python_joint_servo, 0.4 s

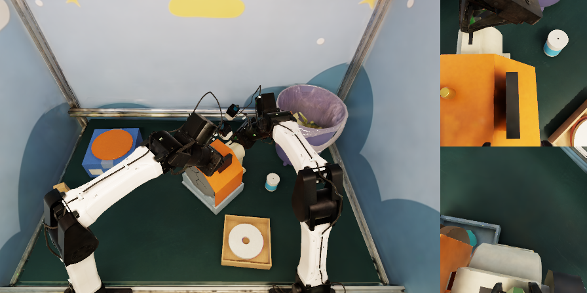R joints 12 118 109 -47 -29 -34, 493 -113 190, 38 58 -72, 83 -56 -1, 17. L joints -45 106 107 -50 0 -1, 340 -46 256, 46 -47 -76, -71 -70 0, 34. Camera -133 -43 882, 64 -2 -76, 0 -100 2
right.servo_j([0.218, 2.063, 1.903, -0.814, -0.513, -0.599])
right.gripper.move(0.017)
left.servo_j([-0.784, 1.846, 1.864, -0.877, 0.002, -0.019])
left.gripper.move(0.034)

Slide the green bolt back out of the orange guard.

right.servo_j([0.210, 2.017, 1.872, -0.814, -0.505, -0.591])
right.gripper.move(0.028)
left.servo_j([-0.777, 1.958, 1.866, -0.775, 0.006, -0.023])
